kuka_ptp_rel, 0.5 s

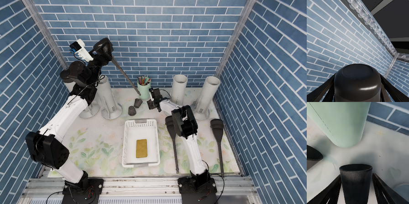R joints 24 138 104 -16 6 -3, 566 -79 28, 63 16 -76, 36 -93 10, 67. L joints -14 96 94 26 0 -33, 495 173 541, 88 -23 41, -43 -75 50, 86. Camera -128 -57 881, 64 -2 -77, -1 -100 1

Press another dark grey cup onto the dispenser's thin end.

R: PTP_REL {A1 0.08, A2 -0.27, A3 0.59, A4 -1.03, A5 -0.19, A6 0.24}
R: GRIP(14.8)
L: GRIP(46.6)
